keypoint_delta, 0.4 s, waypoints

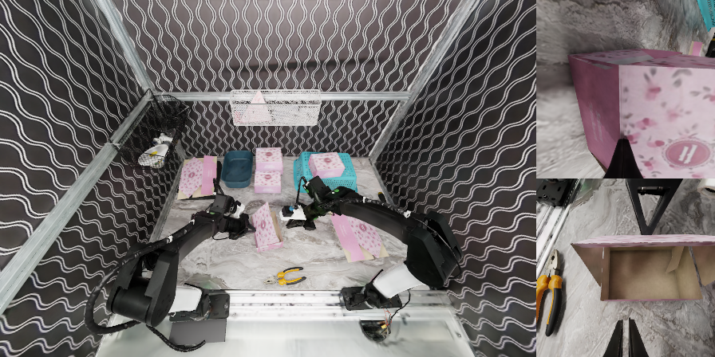R 85 669 304, -68 72 -14, -20 0 98, 5. L -62 717 309, 69 71 15, 69 -70 17, 0. Camera 799, 0 78 63, 100 0 0

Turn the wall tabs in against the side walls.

R506500529486482493486482484 L501500500498500500498500500
